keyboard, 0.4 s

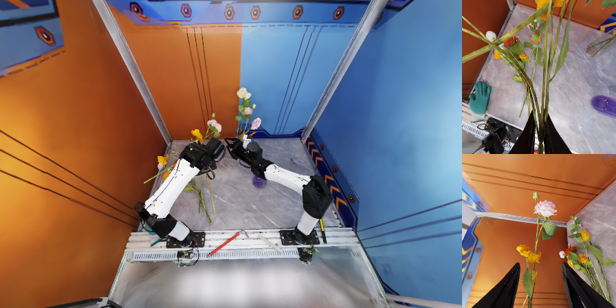R -24 562 544, -72 2 70, 12 99 9, 64. L -141 578 398, -21 85 47, 92 1 39, 12. Camera 878, -1 77 64, 100 1 0

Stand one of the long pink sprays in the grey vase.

R> a48 r1 w21 k6 e1 j4 x1 L> x12
